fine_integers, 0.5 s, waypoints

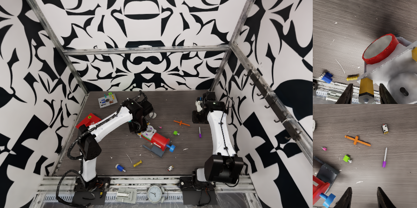R 301 -314 216, 33 9 -94, 0 -100 -10, 36. L 258 32 155, -1 2 -100, 29 -96 -2, 38. Camera -133 -87 921, 62 1 -78, 0 -100 -2
30100,-31413,21578,-30047,268,-5080,3585,25811,3240,15516,-30873,-4538,113,3755

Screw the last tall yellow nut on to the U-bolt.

30095,-31406,21570,-30044,260,-5067,3542,25883,3166,15604,-30912,-4544,70,2579
